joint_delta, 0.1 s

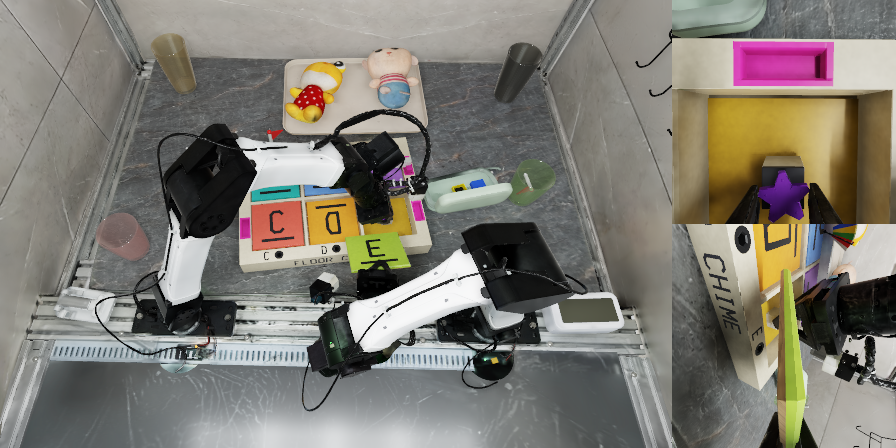R joints 107 102 62 -88 53 37, 73 -81 135, 87 -14 -48, 49 7 87, 8. L joints -57 117 82 -33 9 24, 233 -99 48, 5 -40 -92, -99 -14 0, 28. Camera -197 -1 840, 45 1 -89, 2 -100 1

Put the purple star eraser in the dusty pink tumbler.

R500500500500500500492 L500497502500500500497
